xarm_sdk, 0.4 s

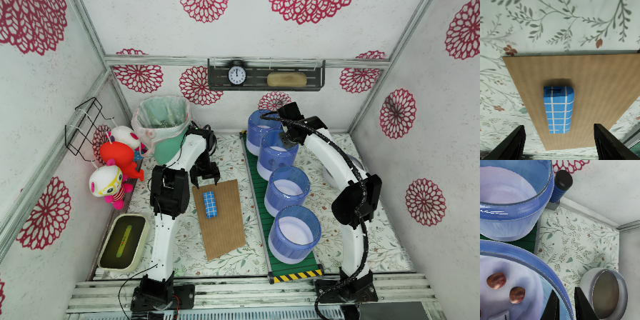R 515 -175 241, 63 -24 -74, 18 -88 44, 13. L 398 181 84, -21 -5 -98, 19 -98 1, 69. Camera -113 80 888, 62 -4 -78, -4 -100 2
right.set_servo_cartesian([514.8, -175.3, 241.2, 149.0, -30.6, 28.8])
right.set_gripper_position(124)
left.set_servo_cartesian([397.7, 181.0, 83.6, 179.7, 12.4, 11.0])
left.set_gripper_position(638)

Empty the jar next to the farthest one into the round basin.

right.set_servo_cartesian([517.7, -174.3, 259.7, 148.0, -33.2, 29.4])
right.set_gripper_position(0)
left.set_servo_cartesian([397.7, 181.0, 83.5, 179.7, 12.4, 11.0])
left.set_gripper_position(644)
